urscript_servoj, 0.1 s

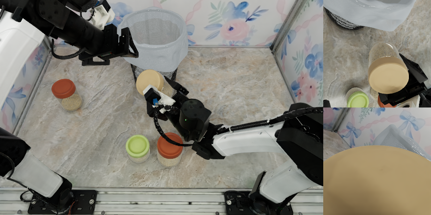R joints 56 89 33 56 24 -36, 300 11 204, 85 52 -1, 43 -68 59, 83. L joints -27 92 118 -82 15 -27, 297 110 338, 35 -47 -81, -17 -88 44, 94. Camera -121 -1 714, 56 0 -83, 1 -100 0
servoj([0.9750, 1.5570, 0.5808, 0.9689, 0.4257, -0.6267]) # right
rq_move(28) # right
servoj([-0.4671, 1.5987, 2.0514, -1.4375, 0.2579, -0.4674]) # left
rq_move(0) # left

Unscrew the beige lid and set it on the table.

servoj([1.0539, 1.6137, 0.6101, 1.0551, 0.4331, -0.7341]) # right
rq_move(73) # right
servoj([-0.5434, 1.6955, 2.2222, -1.6209, 0.2493, -0.4887]) # left
